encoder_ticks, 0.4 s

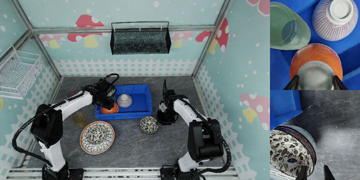R joints 7 91 62 -60 -17 7, 263 -223 88, -2 29 -96, -1 -96 -29, 27. L joints -28 109 83 -40 0 1, 396 100 99, 35 -18 -92, -47 -88 -1, 51. Camera -127 -69 884, 64 0 -77, -1 -100 0
2123,3083,2753,1365,1853,2131,27,1731,3283,2991,1588,2050,2057,51

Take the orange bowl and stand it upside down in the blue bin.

2134,3091,2738,1399,1855,2136,28,1730,3286,2942,1646,2045,2053,10
